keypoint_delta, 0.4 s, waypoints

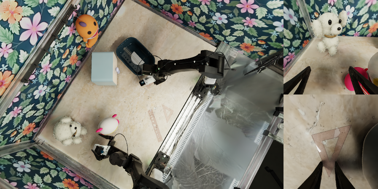R 82 1074 211, -8 100 -4, -45 0 89, 30. L -258 987 -179, -88 29 38, 40 3 91, 92. Camera 1088, 0 99 10, 100 0 0

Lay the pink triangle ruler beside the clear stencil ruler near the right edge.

R497479500504501509509501500 L500500500502500504498499496
